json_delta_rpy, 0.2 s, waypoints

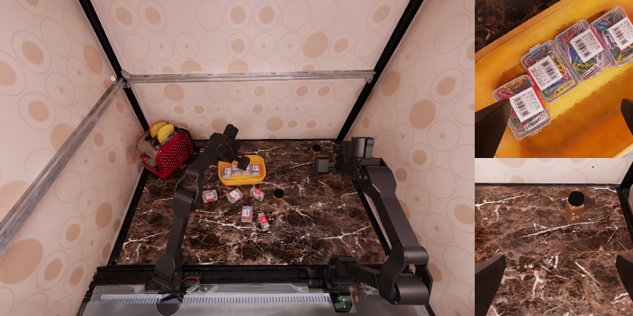R 350 -312 285, 76 -2 -65, -1 -100 1, 86. L 485 72 106, 26 -24 -93, -50 -86 8, 83. Camera -124 55 876, 64 0 -77, -1 -100 -1

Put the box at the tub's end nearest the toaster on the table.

{"right": {"position": {"x": -0.1, "y": 0.0, "z": 0.1}, "rotation": {"roll": 0.1, "pitch": -0.1, "yaw": 0.0}}, "left": {"position": {"x": 2.3, "y": 10.6, "z": -1.4}, "rotation": {"roll": 1.7, "pitch": -1.4, "yaw": -12.0}}}
